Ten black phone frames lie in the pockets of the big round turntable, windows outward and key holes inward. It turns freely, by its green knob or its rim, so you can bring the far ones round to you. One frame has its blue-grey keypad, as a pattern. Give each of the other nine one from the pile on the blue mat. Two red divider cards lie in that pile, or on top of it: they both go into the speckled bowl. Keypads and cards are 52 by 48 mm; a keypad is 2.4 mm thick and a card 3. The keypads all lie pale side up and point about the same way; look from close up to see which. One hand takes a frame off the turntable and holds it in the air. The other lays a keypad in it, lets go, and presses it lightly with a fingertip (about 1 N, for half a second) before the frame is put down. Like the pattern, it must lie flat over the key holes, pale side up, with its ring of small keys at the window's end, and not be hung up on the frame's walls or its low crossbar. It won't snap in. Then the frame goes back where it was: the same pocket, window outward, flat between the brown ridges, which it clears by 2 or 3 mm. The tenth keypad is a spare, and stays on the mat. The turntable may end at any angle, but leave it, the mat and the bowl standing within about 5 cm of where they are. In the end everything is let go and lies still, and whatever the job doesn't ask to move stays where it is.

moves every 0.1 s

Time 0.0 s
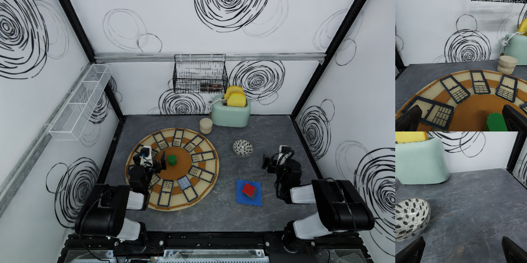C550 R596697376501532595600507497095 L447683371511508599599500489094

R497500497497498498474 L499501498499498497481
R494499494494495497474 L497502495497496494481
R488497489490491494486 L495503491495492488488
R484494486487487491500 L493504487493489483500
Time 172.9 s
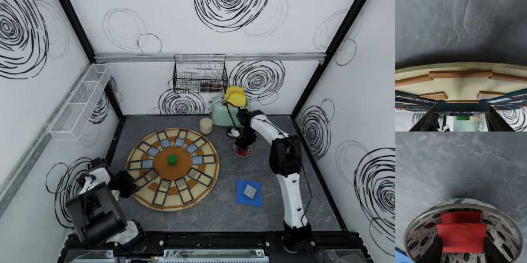C550 R562711394500600499571501571051 L428707338537587532436499577053

R500507500 L541480496499515500490
R500507499 L544487495498515500490
R500506498 L537491497499512500490
R500506498 L536493497499512500490
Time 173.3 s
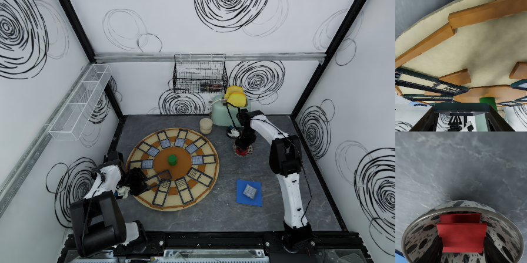C550 R562712394500600500571500571051 L442703338542587524451499587053

R500505498 L537495497499512501490
R500502500 L535496497499512501490
L535495498500512501490
L535495500501512501490
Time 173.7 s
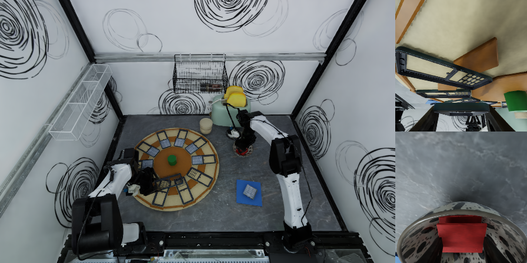C550 R562713394500600499571500571051 L456703336547587514469501595053

L533495502502511501490
L535494505502512501490
L536494508502512501490
L534493510503511501490
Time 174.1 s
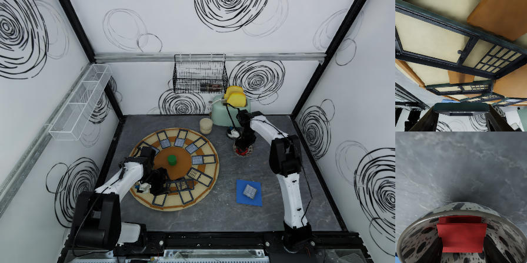C550 R562713394500600499571500571051 L467703334548588505484503599053

L536492510504511501490
L535492510504511501490
L535493510503511500490
L523493511503506500490
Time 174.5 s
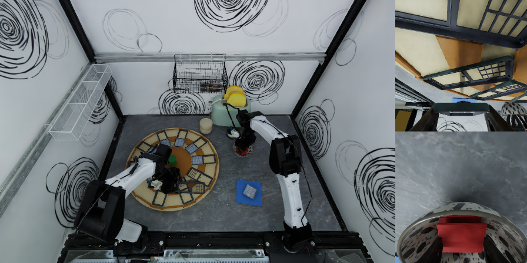C550 R562713394500600499570500571051 L481703334548588497502502600053

L518494511503504500490
L517493509503504500490
L518493509503505500490
L517493509503505500490
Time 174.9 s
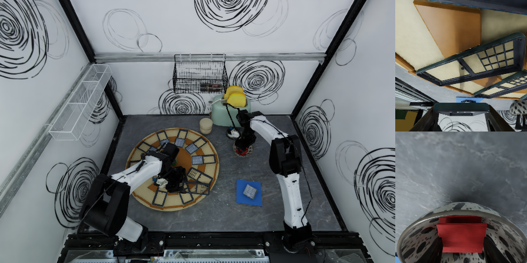C550 R562713394500600499570500571051 L486703335547588493509502600053

L513493510503503500490
L511493509503503500490
L510494508503502500490
L510494508503502500490
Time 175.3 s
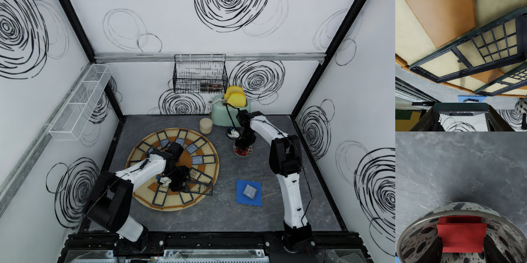C550 R562713394500600499570500571051 L490703335547588492513502599053

L511494508503502500490
L509494509503502500490
L506494509503501500490
L503494508
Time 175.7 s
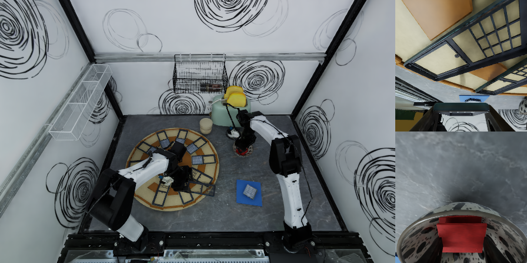C550 R562713394500600499570500571051 L492702335547588491516502599053

L502494508
L502494508
L501495506
L500498503
